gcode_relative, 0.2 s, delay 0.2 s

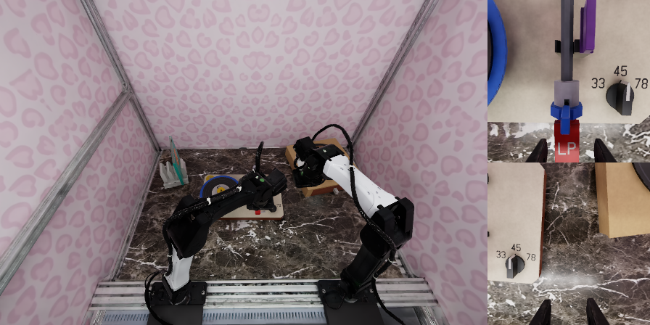R 352 -172 192, 24 2 -97, 9 -100 0, 29. L 301 3 124, 31 -1 -95, 0 -100 1, 39. Camera -115 61 888, 65 0 -76, -1 -100 -1

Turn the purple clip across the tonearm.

T1 G91 G1 X0.0 Y0.0 Z0.0 A0.0 B0.0 C0.0 S28.7
T2 G91 G1 X5.9 Y21.3 Z4.7 A-0.3 B0.0 C1.8 S44.5
